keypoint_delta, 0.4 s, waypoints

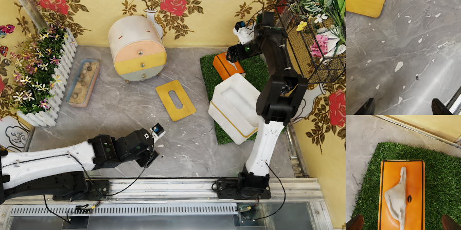R 298 683 658, -21 85 48, 92 1 40, 93. L -67 746 243, 43 83 36, 65 0 -76, 64. Camera 846, 2 89 46, 100 -2 0

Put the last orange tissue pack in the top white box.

R496562509496499503507500501 L500500500503500497497500504
